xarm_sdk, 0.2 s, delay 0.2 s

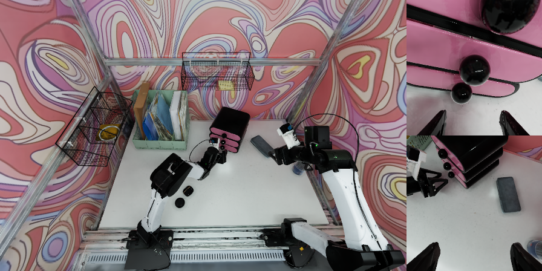R 276 -259 292, 63 26 -73, 38 -93 0, 72. L 437 -44 65, 77 -50 -38, -40 -86 32, 55. Camera -127 67 881, 64 -1 -77, -1 -100 0
right.set_servo_cartesian([276.4, -259.2, 291.7, -179.8, -43.0, 22.1])
right.set_gripper_position(646)
left.set_servo_cartesian([437.1, -44.5, 65.1, 140.5, -60.2, 10.5])
left.set_gripper_position(490)

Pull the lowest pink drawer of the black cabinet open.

right.set_servo_cartesian([276.2, -259.1, 292.0, -179.8, -43.0, 22.2])
right.set_gripper_position(655)
left.set_servo_cartesian([436.2, -37.1, 46.2, 133.6, -60.9, 17.1])
left.set_gripper_position(484)
